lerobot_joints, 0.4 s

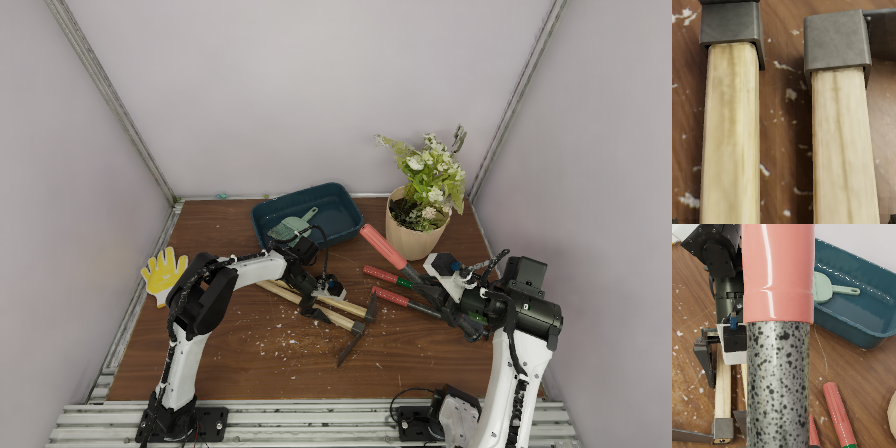R joints -26 52 67 -79 -63 -70, 201 -236 305, 58 71 -40, 80 -58 13, 22. L joints -36 127 85 -35 48 75, 285 -52 23, -31 -69 -66, -90 43 -2, 83. Camera -127 -70 883, 65 1 -76, 0 -100 -1
{"right_j1.pos": -26.1, "right_j2.pos": 52.5, "right_j3.pos": 67.0, "right_j4.pos": -79.1, "right_j5.pos": -62.8, "right_j6.pos": -69.9, "right_grip.pos": 23, "left_j1.pos": -35.8, "left_j2.pos": 127.0, "left_j3.pos": 84.7, "left_j4.pos": -35.2, "left_j5.pos": 47.8, "left_j6.pos": 74.6, "left_grip.pos": 90}

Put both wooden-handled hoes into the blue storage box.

{"right_j1.pos": -26.1, "right_j2.pos": 52.5, "right_j3.pos": 67.0, "right_j4.pos": -79.1, "right_j5.pos": -62.8, "right_j6.pos": -69.9, "right_grip.pos": 0, "left_j1.pos": -35.9, "left_j2.pos": 127.2, "left_j3.pos": 84.2, "left_j4.pos": -34.9, "left_j5.pos": 47.0, "left_j6.pos": 73.4, "left_grip.pos": 91}
